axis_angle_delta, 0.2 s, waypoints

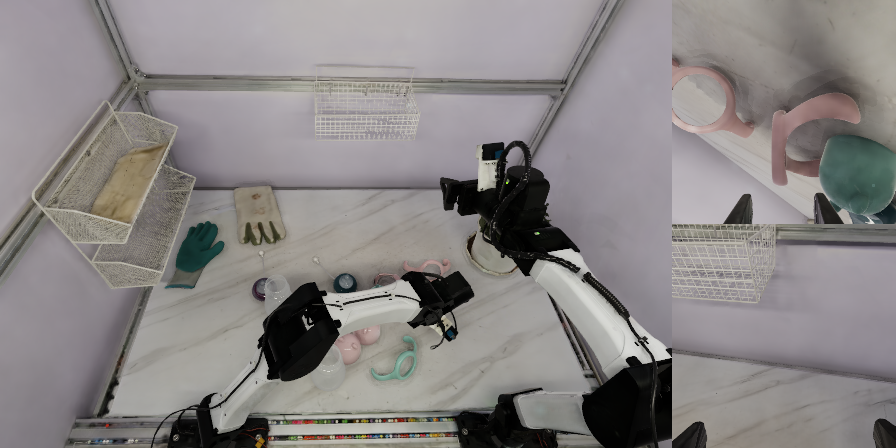R 430 -226 342, 95 17 -27, 18 -98 0, 93. L 286 -133 89, 62 -7 -78, -52 71 -47, 33. Camera -143 82 870, 65 -3 -76, -2 -100 2

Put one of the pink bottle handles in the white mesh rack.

right position: 0.0 0.0 0.0; rotation: 0.09 0.96 -0.26 0.1
left position: -0.1 0.1 -0.3; rotation: 0.98 -0.09 -0.16 1.0; gripper: 3.2
